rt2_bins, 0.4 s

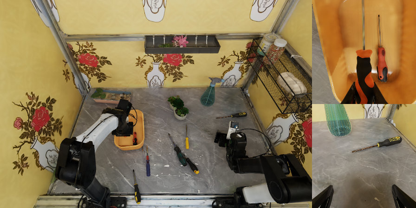R 339 -322 63, 88 -17 -43, -19 -98 1, 92. L 324 232 94, 22 2 -98, 2 -100 -1, 25. Camera -124 54 882, 64 1 -77, 0 -100 -2

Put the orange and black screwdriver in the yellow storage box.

0 128 128 128 128 128 128 0 128 129 101 127 128 132 255
